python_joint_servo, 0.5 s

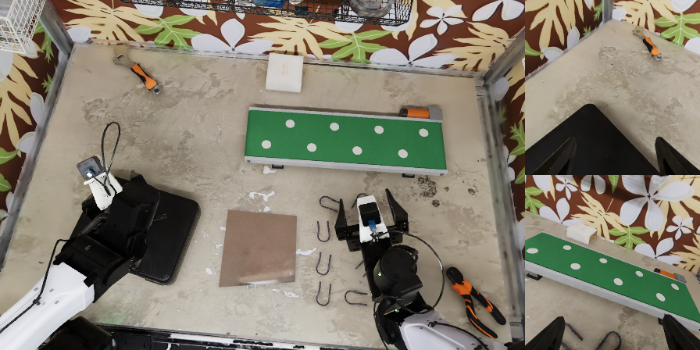R joints 26 78 7 60 17 -14, 320 -198 130, 97 16 -19, 21 -94 29, 89. L joints -26 64 33 -16 -45 -43, 304 291 153, 74 42 -53, 54 -84 8, 71. Camera 62 -3 875, 37 2 -93, 8 -100 1
right.servo_j([0.448, 1.366, 0.127, 1.051, 0.298, -0.248])
right.gripper.move(0.089)
left.servo_j([-0.447, 1.110, 0.583, -0.275, -0.782, -0.743])
left.gripper.move(0.071)

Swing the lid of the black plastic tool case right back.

right.servo_j([0.680, 1.391, 0.205, 0.983, 0.262, -0.458])
right.gripper.move(0.080)
left.servo_j([-0.468, 1.253, 0.897, -1.023, -0.664, -1.319])
left.gripper.move(0.058)
